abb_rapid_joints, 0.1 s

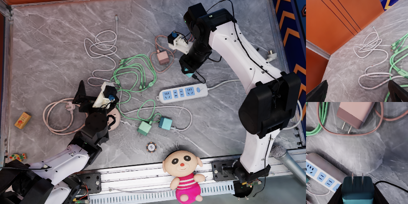R joints 17 128 108 -75 -11 -26, 387 -152 74, -11 15 -98, 67 -72 -18, 40. L joints -38 92 17 56 -41 28, 335 187 104, 97 10 -23, -7 -78 -63, 94. Camera 139 5 768, 18 -2 -98, -9 -100 0
T_ROB_R: MoveAbsJ [17.0,127.5,107.9,-74.7,-10.7,-25.9], vmax, fine, tool0;
T_ROB_R: g_MoveTo 39.5;
T_ROB_L: MoveAbsJ [-37.5,91.8,16.8,56.4,-41.4,27.5], vmax, fine, tool0;
T_ROB_L: g_MoveTo 94.2;

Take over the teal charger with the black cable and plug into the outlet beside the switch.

T_ROB_R: MoveAbsJ [15.1,123.3,107.8,-75.9,-15.7,-19.2], vmax, fine, tool0;
T_ROB_R: g_MoveTo 0.0;
T_ROB_L: MoveAbsJ [-43.9,93.3,19.6,57.9,-47.5,36.2], vmax, fine, tool0;
